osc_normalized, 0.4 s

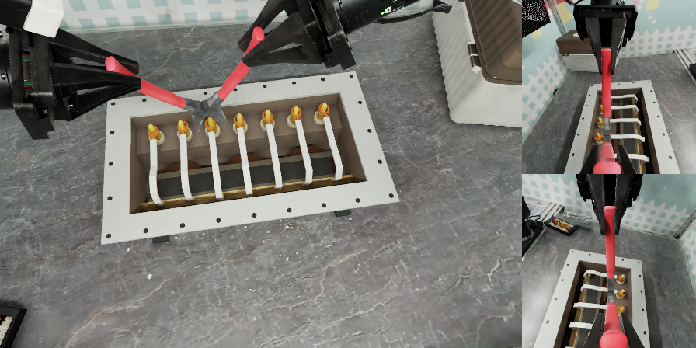R 368 5 301, -6 88 -48, 97 16 17, 15. L 348 136 296, 20 -94 -29, -97 -15 -17, 15. Camera 102 23 565, 42 -5 -91, -9 -100 1

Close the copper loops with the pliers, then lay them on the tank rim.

[0.000, 0.003, 0.000, 0.000, 0.000, 0.000, 1.00, -0.001, 0.005, -0.001, 0.000, 0.000, 0.000, 1.00]
